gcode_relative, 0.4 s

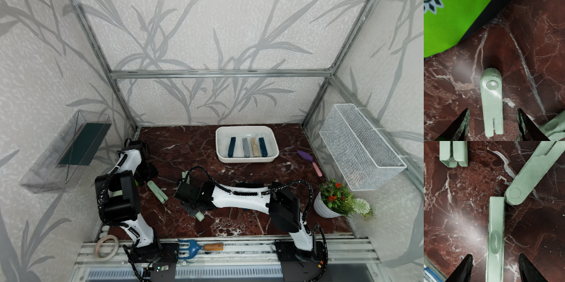R 178 152 77, 25 30 -92, 72 -69 -3, 49. L 300 371 71, 1 0 -100, 69 -72 1, 54. Camera -121 61 882, 64 0 -77, -1 -100 -1

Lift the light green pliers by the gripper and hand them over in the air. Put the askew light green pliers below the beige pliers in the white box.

T1 G91 G1 X0.0 Y1.6 Z-5.1 A0.0 B0.2 C0.0 S48.9
T2 G91 G1 X0.2 Y0.3 Z-1.6 A0.1 B0.2 C0.5 S54.0
